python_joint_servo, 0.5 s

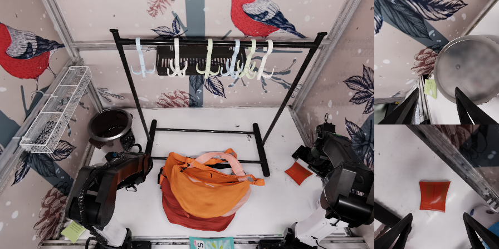R joints -24 95 69 -54 5 24, 299 -455 86, 13 -15 -98, -76 -65 0, 90. L joints -12 93 48 -68 -61 -62, 218 406 108, 0 90 -43, 59 -35 -72, 62. Camera -131 62 882, 65 0 -76, -1 -100 -1
right.servo_j([-0.423, 1.656, 1.210, -0.943, 0.087, 0.419])
right.gripper.move(0.090)
left.servo_j([-0.203, 1.620, 0.841, -1.185, -1.068, -1.079])
left.gripper.move(0.062)

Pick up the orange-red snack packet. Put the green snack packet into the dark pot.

right.servo_j([-0.426, 1.660, 1.216, -0.965, 0.085, 0.420])
left.servo_j([-0.038, 1.612, 0.909, -1.341, -0.881, -1.374])
left.gripper.move(0.078)
